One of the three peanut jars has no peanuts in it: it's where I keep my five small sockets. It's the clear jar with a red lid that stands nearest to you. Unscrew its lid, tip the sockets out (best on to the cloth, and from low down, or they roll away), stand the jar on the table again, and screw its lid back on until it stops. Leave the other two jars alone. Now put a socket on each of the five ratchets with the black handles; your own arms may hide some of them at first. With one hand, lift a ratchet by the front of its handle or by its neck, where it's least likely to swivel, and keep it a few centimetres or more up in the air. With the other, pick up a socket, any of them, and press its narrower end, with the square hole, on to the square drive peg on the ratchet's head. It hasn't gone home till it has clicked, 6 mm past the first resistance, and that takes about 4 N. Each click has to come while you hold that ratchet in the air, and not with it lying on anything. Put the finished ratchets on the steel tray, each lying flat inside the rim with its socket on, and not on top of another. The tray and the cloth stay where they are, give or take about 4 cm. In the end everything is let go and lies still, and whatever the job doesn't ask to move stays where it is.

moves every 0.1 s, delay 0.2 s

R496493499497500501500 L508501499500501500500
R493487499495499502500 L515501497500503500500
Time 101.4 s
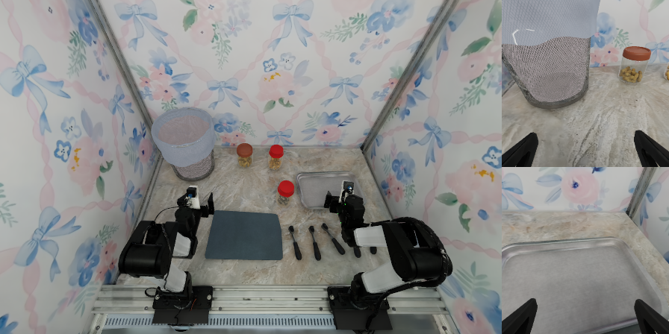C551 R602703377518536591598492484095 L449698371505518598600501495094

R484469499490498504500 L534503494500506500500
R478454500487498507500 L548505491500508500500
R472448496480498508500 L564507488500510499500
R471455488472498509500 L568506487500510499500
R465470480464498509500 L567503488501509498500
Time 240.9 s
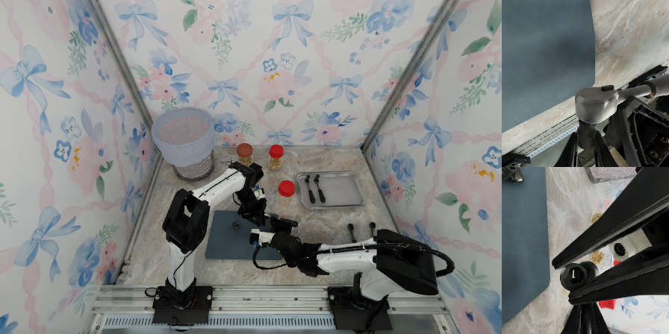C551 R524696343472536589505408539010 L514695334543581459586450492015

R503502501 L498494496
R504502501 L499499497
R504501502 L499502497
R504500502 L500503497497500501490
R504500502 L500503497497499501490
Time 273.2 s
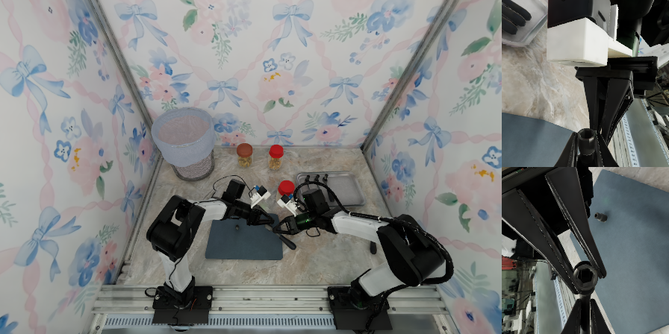C551 R526701332412546490538582543010 L524699340593529478505431428015

R500498502 L492519485489499508490
R500498503 L491522484488499509490
R500498503 L490523483487499509490
R500498503 L490523483487499509490
R500498503 L491522483487499509490
R500498504 L491522484487499509490
R500497504 L491522484488499509490
R500497504 L491522484488499509490
R500498504 L491522484488499509490
R500497504 L491522484488499509490
R500497504 L491522484488499509490
R500497504 L492518488490499508490
R500497504 L494514491493499507490
R500497504 L496509495496498505490
R500497504 L498505499498498503490
R500497504 L499501503501498502490
R500498504 L500498506503498501490
R500498503 L500499505502498502518
R500498502 L500499504501498502518
L500500502501498502515
R498501496 L501499503
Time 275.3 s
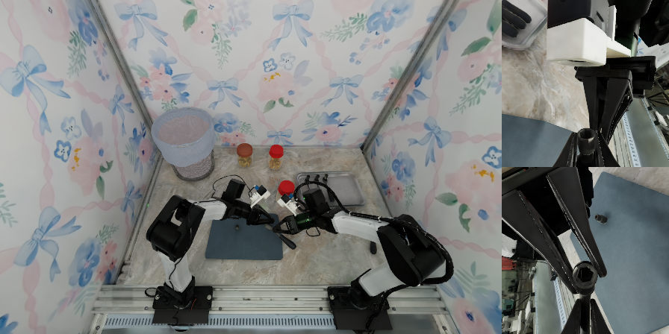C551 R526701334411546491538582543010 L524698340594528479504432427023

R497502494498498499491 L501499503
R498503495498498499491 L501499503
R499503496 L501499503
R499502496 L501498502
R499503497 L497495503
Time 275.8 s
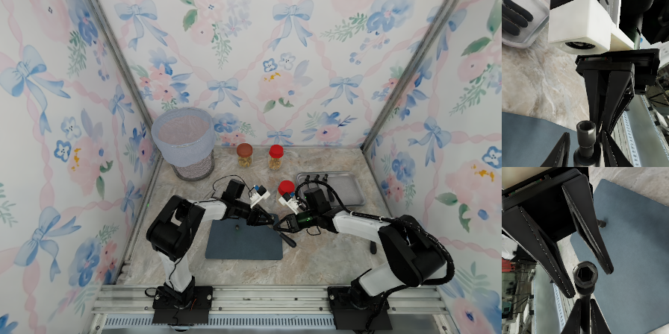C551 R526700335411545492538581544010 L524699341593529480506432427031

R499503497 L494492504
R507503501500501497491 L485486509
R514503504501504494491 L478481514502499500500
R534502511504509488491 L473483513504495503500
R551500517508515483491 L471488506505491505500
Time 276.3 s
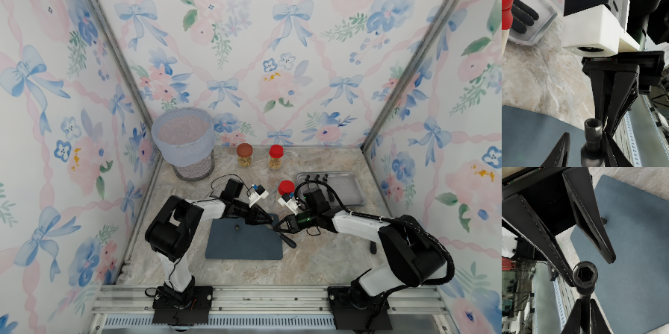C551 R526701334412546491538581544010 L522699343593532482509432428031

R567499523511519477491 L474499498507486509500
R574502523511520473491 L475512495507480513500
R578508521509521470491 L477519497508476516500
R580511519508521469491 L478519504510474516500
R581511518508521469491 L479517508512472516500
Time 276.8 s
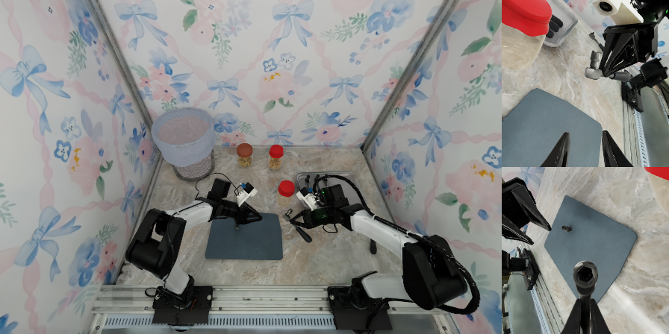C551 R546698342423562514562566542010 L511697343591541499527439426031

R582509519508521469491 L479516509512472516500
R577507527508520470491 L478516509512471516500
R572506535508518472491 L477515511512470516500
R561507549508516475491 L475515510512469517500
R554511560507514478491 L473515510512468517500
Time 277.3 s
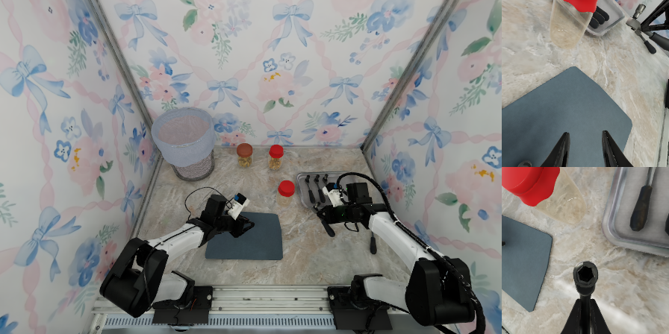C551 R574700351455580539589537527010 L502705340575558531560458432031

R547511567507513481491 L470515510513467517500
R544508570508512483491 L468515511514465517500
R543504573510512484491 L468513511514466516500
R543504574510512485491 L468509511515467514500
R542507567508511487491 L472505512513472510500
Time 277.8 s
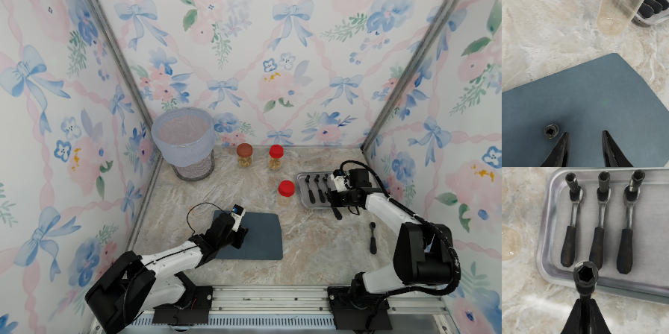C551 R590705372479586547598515516010 L495713338546567558586483451031

R540510561507509489491 L476503510510477508500
R535514548505507491491 L483499510507484504500
R531517540504505493491 L490497508505490501500
R524521528503504495491 L494498506504493500500
R519523521503504496491 L496499504503495500500
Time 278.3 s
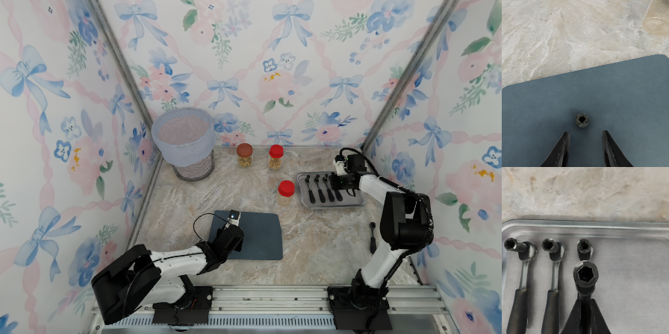C551 R601710396491584553599504509010 L488716339522564573596499472031

R515522514503504496491 L497500503502497500500
R513520511503503497491 L498500502502498500500
R512517509503503497491
R512516506503503497491
R511515503502504497491
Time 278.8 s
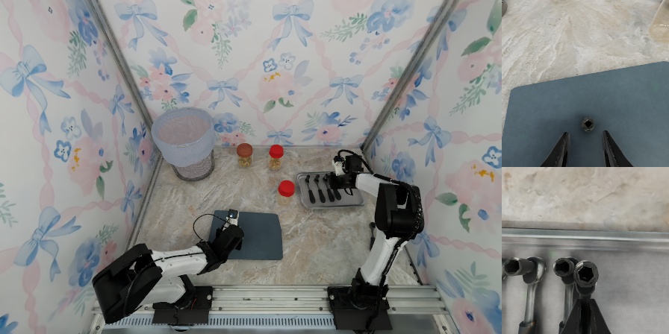C551 R603718402493584554600503509010 L487715341519562576597499476031

R511514500501504497491
R510514498500504497491
R510514497499504497491
R510514496499504498491
R510513496498504498491
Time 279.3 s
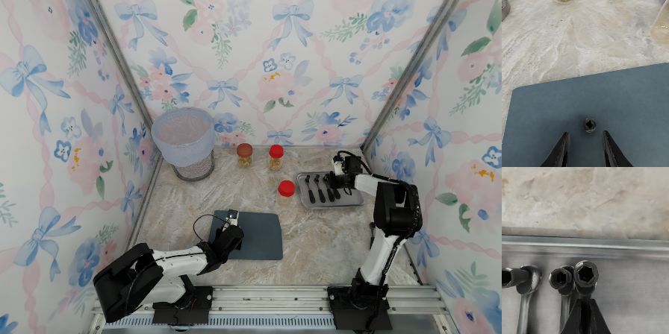C551 R604719404493582556600502509010 L487715341518561577597500477031

R510513496498504498491
R510511496498503498491
R507509496499503498491
R504503498
R502499501
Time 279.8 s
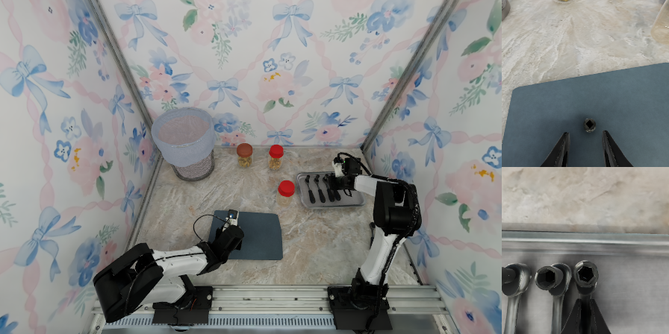C551 R605722403495583555600501507010 L487715341518561577597500477031

hold
hold
hold
hold
hold
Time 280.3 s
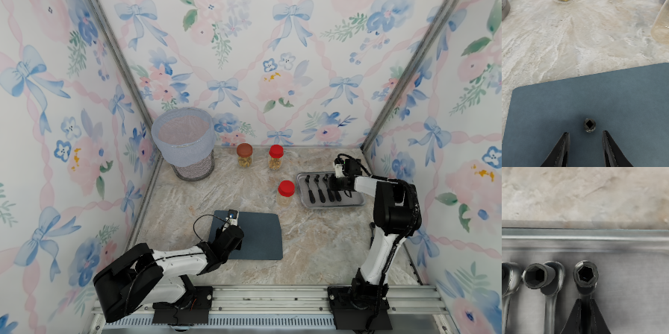C551 R606722403497583556600499505010 L487715341518562577597500477031

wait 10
R499495500 L500497499
R499492500 L500494499
R499481500 L501486500
R499469500 L502477501
R496457496500499501491 L507471503500503497500
R494446496 L511470503499506496500
R484445484502497503491 L513475502497510496500
R475451471501496505491 L514480501496513496500
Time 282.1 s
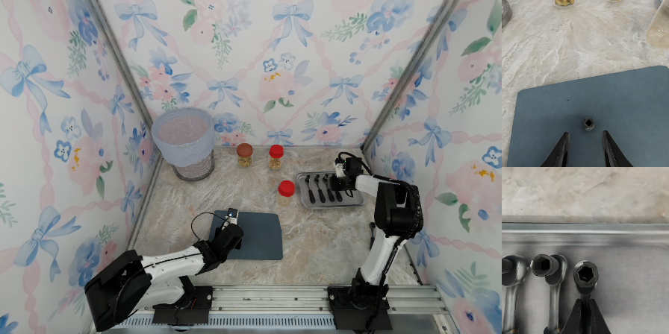C551 R606719400497585553600500505010 L487710340520562576597499475031

R463465454499495507491 L516481501496515495500
R453481440496493508491 L519480501496517494500
R450491434494493509491 L522477501497518493500
R452491435495493509491 L523475501497519492500
R456488440496494509491 L524474501498519491500
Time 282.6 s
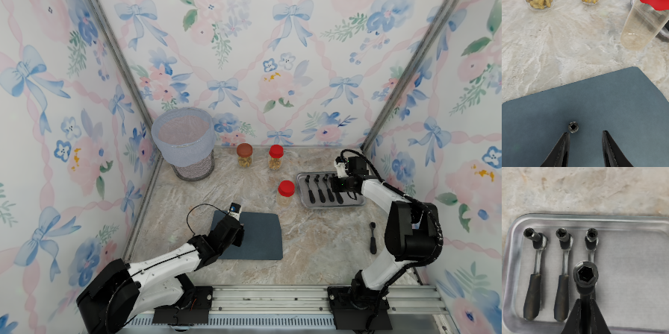C551 R596704386490584554599505510010 L492705340534565568592492462031

R458486443497495508491 L523473501498519491500
R457487442497495509491 L523474500498519491500
R456490439495495509491 L523475500498520491500
R451494441493492513491 L524476500497520492505
R448496446491490516491 L524475499497521491505
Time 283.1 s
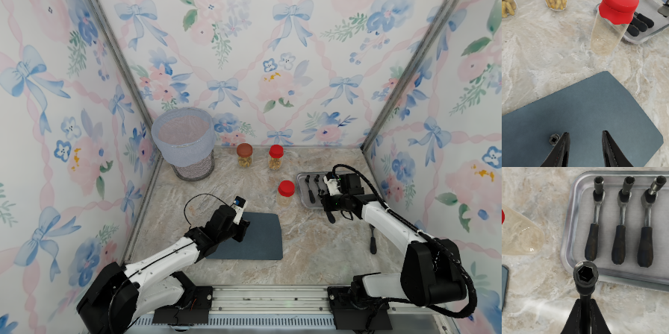C551 R578700362477584550597515520010 L498699340552564556582481445031

R440500456487484524491 L524473499497521491500
R433502463484479529491 L522474498498520491500
R428502469483475534491 L522475498498520491500
R423501472484472536491 L521475498498520491500
R423498474485472537491 L520478499498518491500
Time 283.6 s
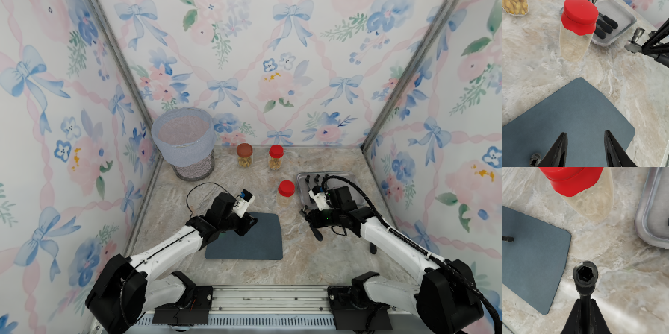C551 R557700344450580533586540533010 L506693341568562539566471431035

R424492476487472539491 L520481499499516492500
R438487481491477533491 L520490498500512493500
R453484485494481528491 L520496500501509495500
R471482491497488519491 L521500502502506495500
R483485494499492513491 L523501504503504495500
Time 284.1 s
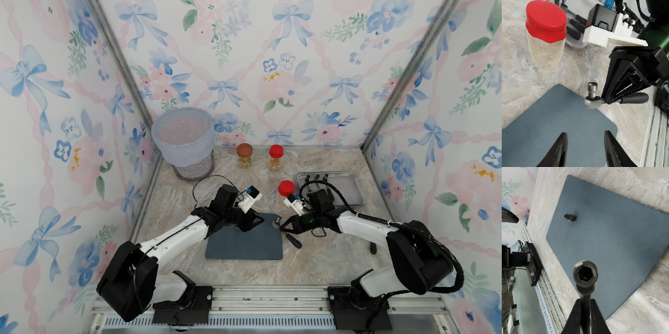C551 R532705335419558499553574541010 L512692340577559523552463423035

R490488495499495508491 L523502506504503495500
R493492495499496506491 L522504507504501495500
R495494495499496505491 L520506508504500496500
R495495494499496504491 L518507508503499496500
R497497495498497503491 L514503508503498496500
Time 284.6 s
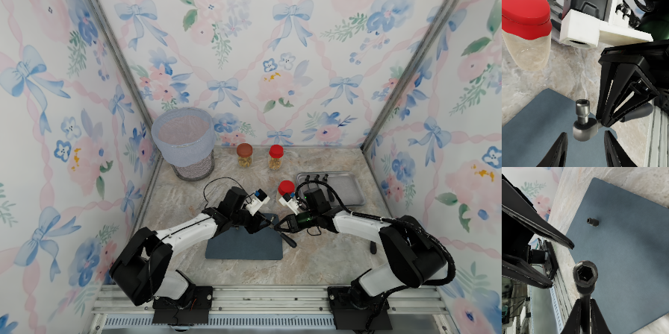C551 R527701335413549494542580543010 L519697339579559519547462420035

R498499496499498501491 L511500508503498497500
L508496507503499497500
L505495507503499497500
L504494507503499497500
L503494506503499498500
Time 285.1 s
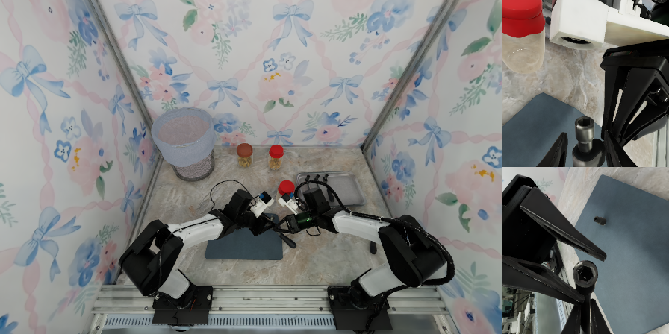C551 R526701334412546491538582543010 L523700340579558519547462420035

L503494506502499498500
L503495506502499498500
L503495506502499498500
L502495505
L501495504
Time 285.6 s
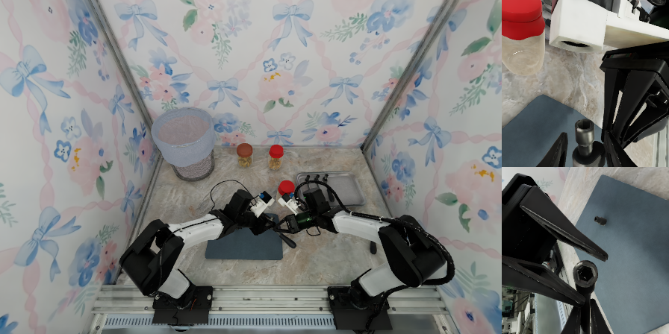C551 R526700334412546491538582543010 L523700340580557519546462420035

L501497502
L500498501
L500498500
hold
hold
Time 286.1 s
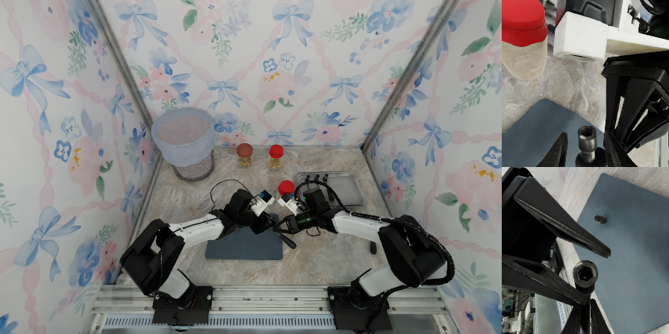C551 R526701333412546491538582543010 L524699341580556521547463420035

hold
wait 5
L500500499500500500464
L500500499500500500464
L500500500500500500485
L499500500500500500486
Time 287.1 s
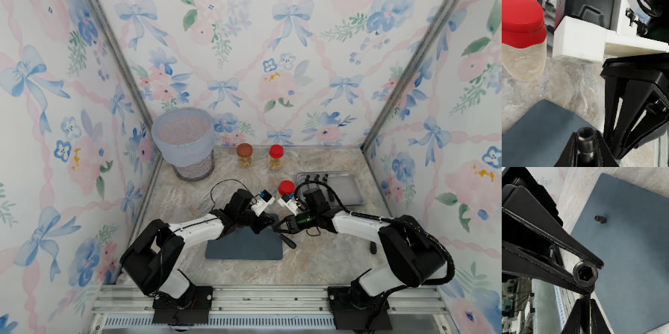C551 R526701333412546491538582543010 L524699341581555521546463419015

L499500500500500500486
L501499500
L502498501
L502497502
L502497504
L503496504
L504495505
L504495505
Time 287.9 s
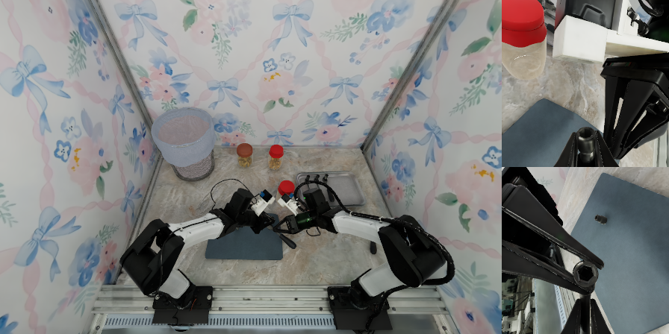C551 R526701333412546491538582543010 L524699341580556520547463420015

L504496505
L504496505
L504496505
L504496505
L504496504
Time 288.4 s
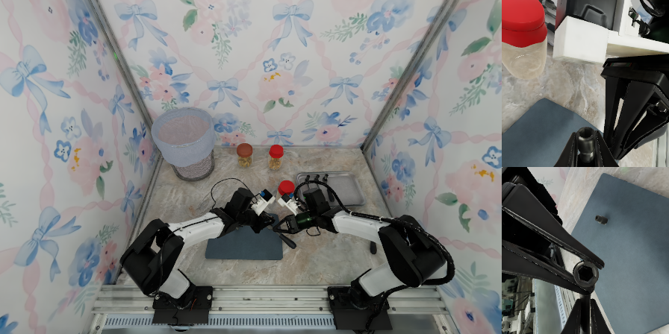C551 R526700333412546491538582543010 L524699341580557520547463420015

L503496503
L502496502
L502496502
L502496502
L502496502
L502497501
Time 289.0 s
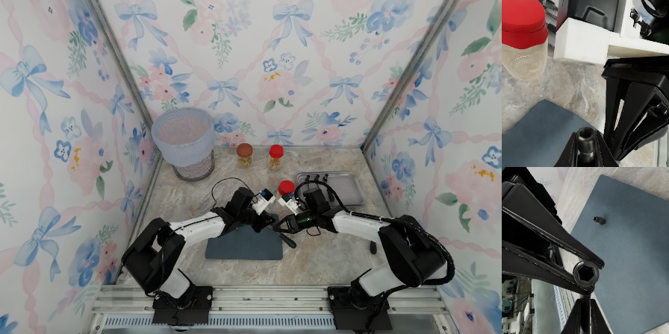C551 R526701334412546491539581543010 L525699342580557520547463420015

hold
L497506496498500502490
L496509494496500503490
L496510494496500503490
L495509494496500503490
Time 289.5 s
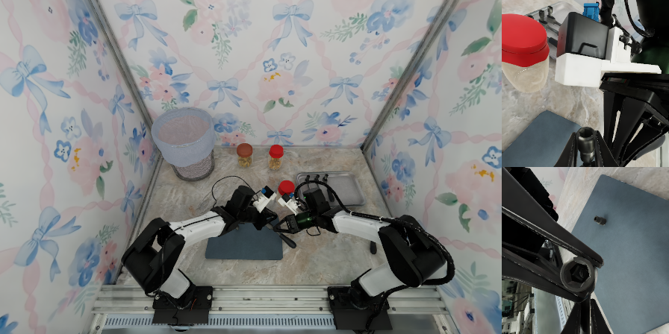C551 R526701334412546491538581544010 L526695344582553523546465418015

L496509495496500503490
L496507495497500502490
L498505496
L498504498
L499503498
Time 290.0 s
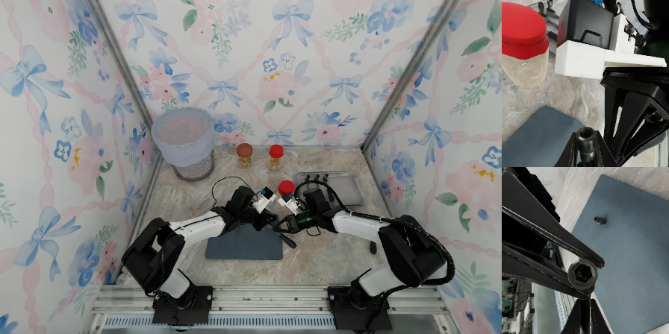C551 R526701334412546491538581544010 L525697343581555522547463419015

L499502499
hold
hold
hold
hold
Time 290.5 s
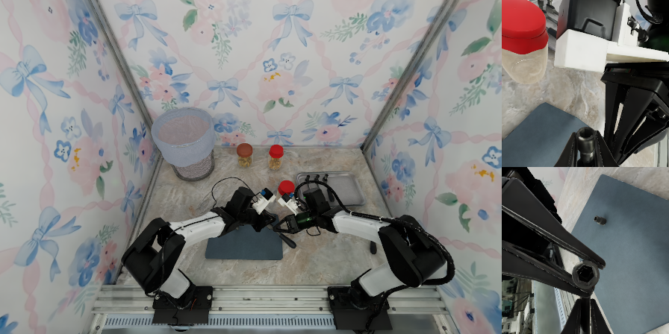C551 R526701334412546491538581544010 L525698343580556521547463420015

L501498501
L502497503
L504496504502499501490
L505494505502498502490
L505494507507493506490
L505493508512489510490
L505492509516486512490
R499498502 L502490510517484513490
R499498503 L499490513518482514490
R499498503 L497488515519480515490
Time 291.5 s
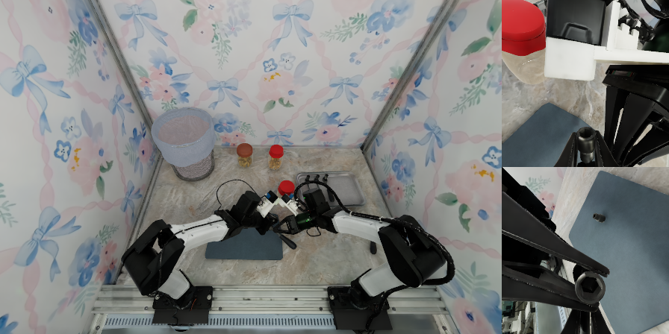C551 R526701333412547490539582542010 L527699342573561531555475420015

R499498502 L497488515519480515490
R499498502 L496488515519481514490
L493490514514484510490
L493494511510488506490
L493496509506492503490
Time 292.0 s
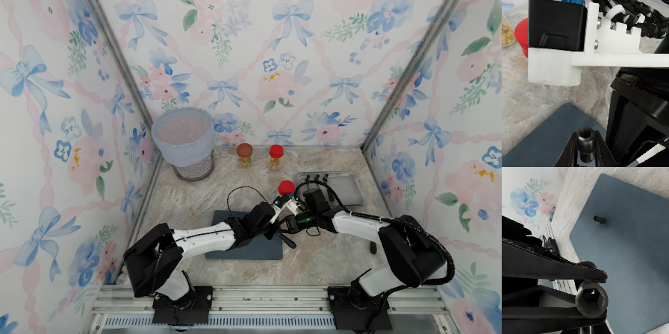C551 R526701334412547491539581544010 L528698343555564554570501428015

L494497507505494502490
R501501498 L496498505504495502490
R501501498 L497498504503496501490
R501501499 L498498504503496501490
R501502498 L497498504502497501490
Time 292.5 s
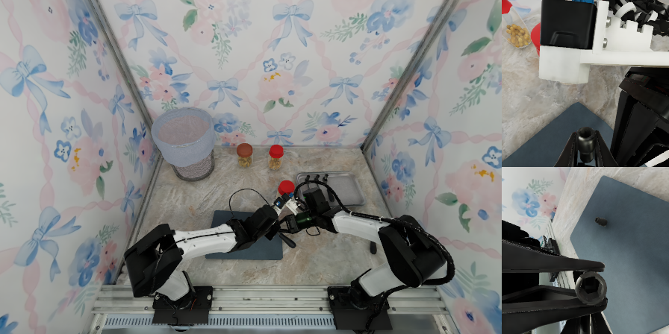C551 R526700334412546491538581545010 L526697344549563560573507432015

R501501499 L497498504502497501490
R501501499 L498498504502497501490
R500501499 L498498503502497500490
L499498502
L500499502
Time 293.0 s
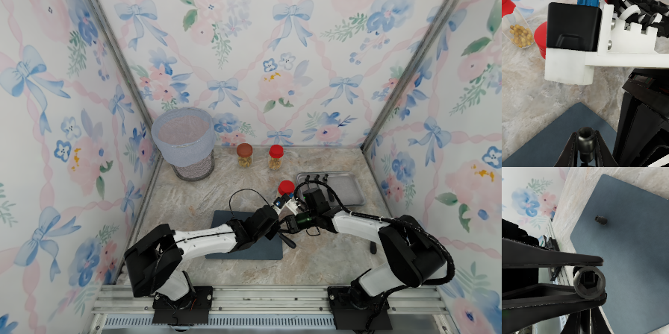C551 R526700333412546491538581544010 L526697344548562562574509434015

hold
hold
hold
hold
hold
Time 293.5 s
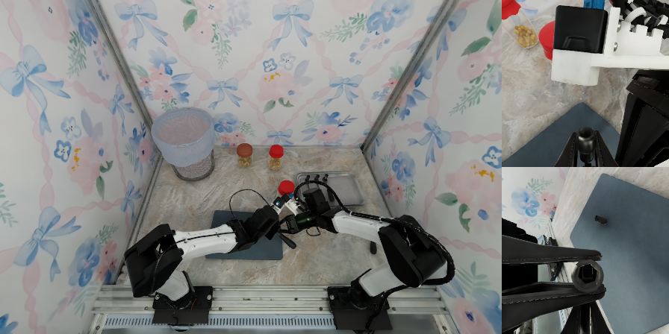C551 R526701333412546491538581544010 L525697345547562563575509435015

hold
hold
hold
hold
L500501499
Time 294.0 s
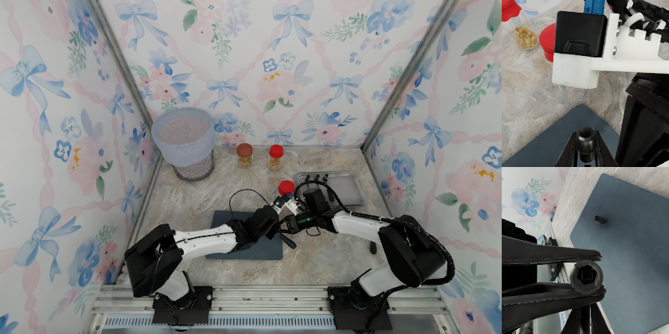C551 R526701333412546491538582543010 L526697345547561563576509435015

L500501498
L499501498
L499501497
L499501497
L500500498
L500499498
L500498498
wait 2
L499498500
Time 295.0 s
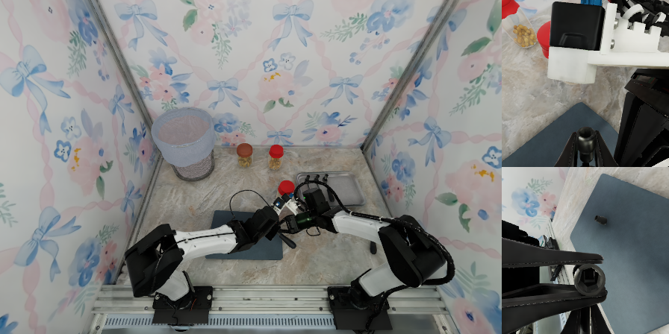C551 R526700333412546491538582544010 L526697344547562563575509435015

L499498500
L500498500
L500498500
L500498500
L500498501
L500498501
L500498500
L500498500
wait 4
L499501500
hold
L498502499
L498502499
L497503498
L498502498
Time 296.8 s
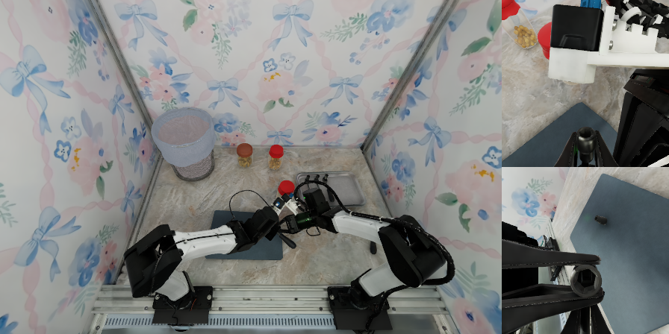C551 R526700333412546491538582544010 L525697344547562563575509435015

L498502498
L498501498
L498502498
L498503498
L498503498
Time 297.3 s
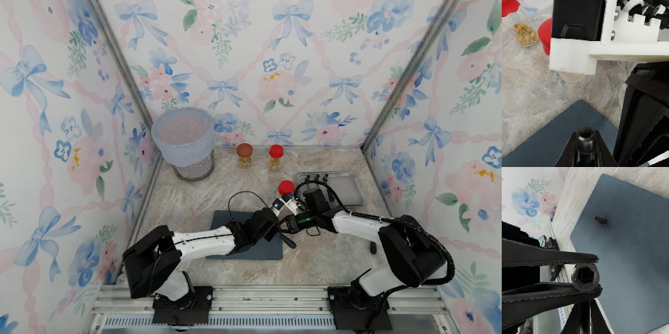C551 R526700333412546491538582544010 L524698343547562563575509435015

L498503498
L498504497
L497505497
L494511494498501504490
L490517491496501507490
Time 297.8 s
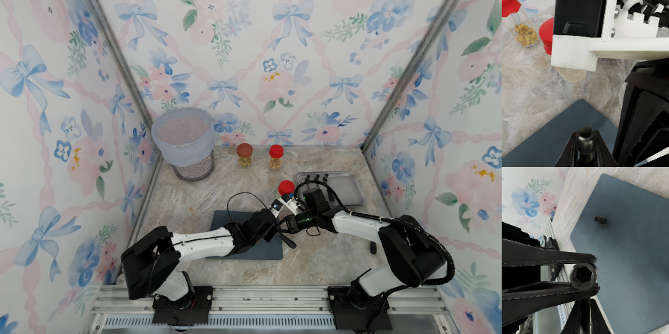C551 R526700333412546491538582544010 L524698343548561564576509435015

L486525487493501510490
L482531484492502512490
L482531485492502512490
L480534484491502514490
R501499502 L479536484490502515490
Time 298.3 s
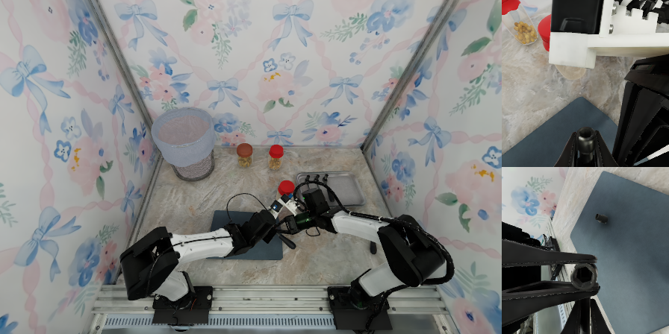C551 R525701333412546490538582543010 L523699342547562563575509435015

R501499502 L477539482489502516490
R501499502 L477539482489502516490
R501499502 L476541481489502517490
R501499502 L474543480488502518490
R501499502 L473546479487502519490
R501499502 L471548478487503520490
R501499502 L470550477486503521490
R501498502 L470550477486503521490
R501499502 L470550477486503521490
R501498502 L470549477487503521490
R501498503 L470549477487503521490
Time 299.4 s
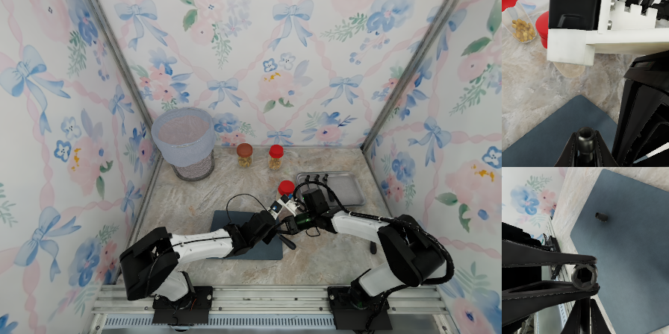C551 R525701332412547489538582543010 L523699341547562562575509434015

R501498503 L470549477487502521490
R501498503 L470549477487502521490
R501498503 L470549478487502521490
R500498503 L469549478487502521490
R500498503 L469548478487502521490
R500498504 L472545480488502519490
R500498504 L474542482489502518490
R500498503 L477537484490502516490
R500498504 L479533487492502514490
R500498504 L483528489493501512490
R500498504 L485523491494501510490
R500498503 L488518494496501508490
R500498503 L491515496497501506490
R501499502 L494511497498501505490
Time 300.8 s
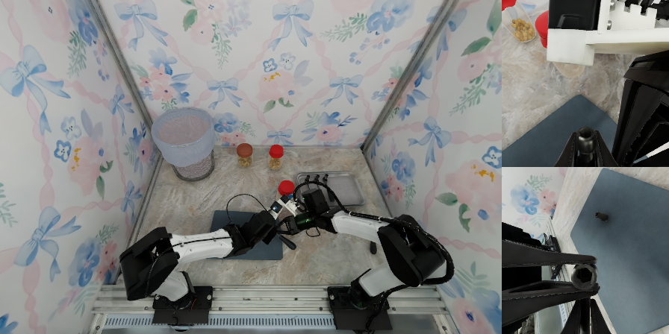C551 R525701332412546489538582543010 L523699341547562563575509435015

L497507499499501503490
L499505500499501502490
L502503500499501501490
R501502499 L502503501
R501502498 L503502501
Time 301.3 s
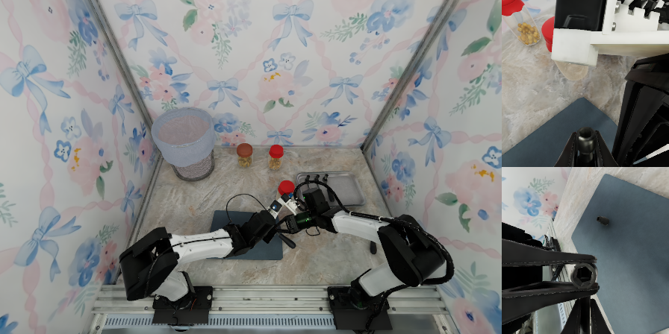C551 R525700333411545490537582544010 L523698342547560565576509436015

R501502498 L504502502
R501502498 L505501502
R501503498 L505501502498502502490
R501504497 L506502502498502502490
R501504497 L506502502498503501490
R500504497 L506502502499503501490
R500503497 L506501502
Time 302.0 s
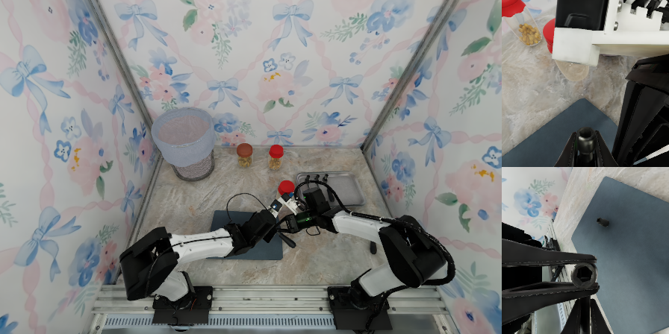C551 R525700334411545491537581545010 L523697343546561565577510436015

R500503497 L506501502
R500503497 L505501502
R500502497 L505500501
R499501497 L504498501
R499500497 L504498501
R499500497 L503497501
